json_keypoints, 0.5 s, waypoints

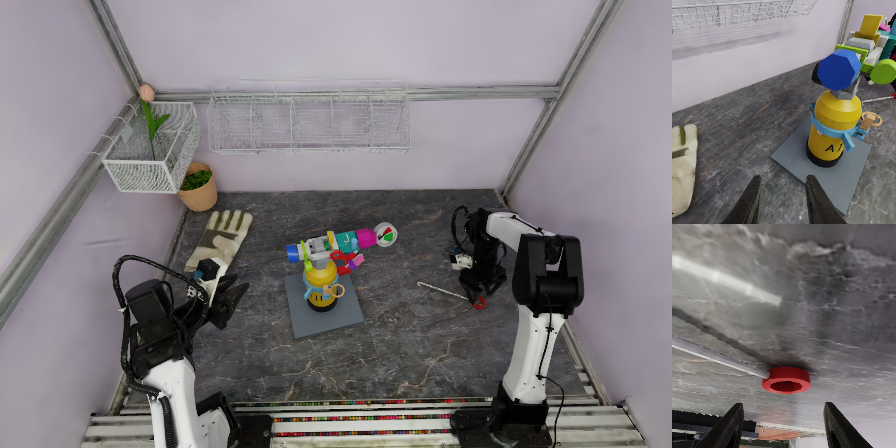R 313 -346 36, -39 -11 -92, 40 -92 -6, 59. L 255 272 231, 76 -58 -29, -61 -79 -1, 30. Camera -110 67 878, 63 -2 -77, -2 -100 0
{"right": {"points": [359.0, -333.6, 146.4, 296.9, -310.2, 38.9, 328.4, -382.8, 34.1]}, "left": {"points": [163.6, 341.3, 266.1, 239.8, 252.1, 230.6, 270.2, 291.9, 231.3]}}

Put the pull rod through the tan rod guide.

{"right": {"points": [356.7, -333.3, 129.7, 296.8, -310.2, 20.8, 329.2, -383.1, 16.8]}, "left": {"points": [163.5, 341.3, 265.9, 239.7, 251.9, 230.5, 270.3, 292.0, 231.4]}}
